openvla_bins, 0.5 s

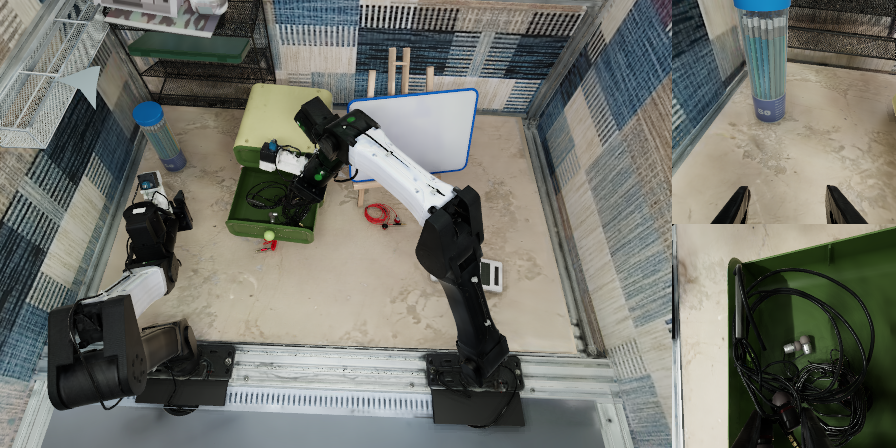R -94 -54 860, -58 50 64, 17 -70 69, 26. L -379 -61 914, -18 -65 74, 98 -16 9, 45. Camera 907, 1 -48 -88

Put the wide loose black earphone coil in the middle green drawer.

127 129 128 128 127 127 62 128 128 127 129 128 129 121
